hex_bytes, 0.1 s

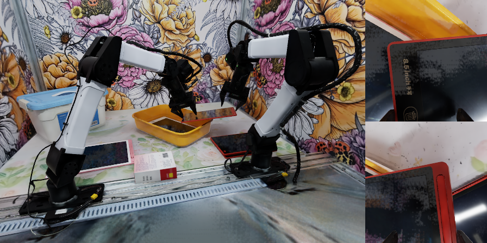R 196 257 787, -13 93 35, 92 25 -29, 59. L 24 300 806, 38 88 28, 92 -33 -22, 60. Camera 411, 0 39 92, 100 0 0

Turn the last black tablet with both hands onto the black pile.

7B28D57D68117A37725E875A8CF83383F84D7525C0
